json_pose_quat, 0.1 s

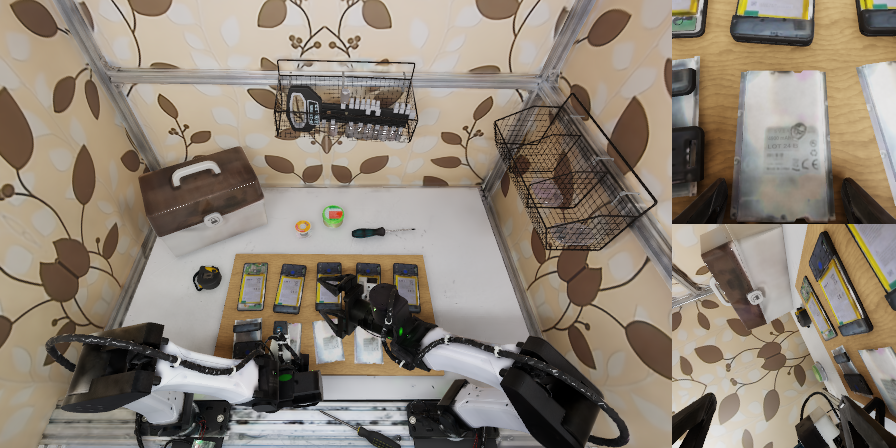R 230 -10 160, 49 82 -28, -44 -4 -90, 90. L 128 86 28, 61 0 -79, 0 -100 0, 78. Camera -123 -33 894, 61 0 -79, 0 -100 1
{"right": {"position": [0.230, -0.010, 0.160], "rotation": [0.598, -0.720, 0.349, -0.052], "gripper": 0.090}, "left": {"position": [0.128, 0.086, 0.028], "rotation": [0.001, -0.946, 0.001, -0.325], "gripper": 0.078}}

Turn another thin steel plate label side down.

{"left": {"position": [0.126, 0.086, 0.024], "rotation": [0.001, -0.950, 0.001, -0.314], "gripper": 0.068}}
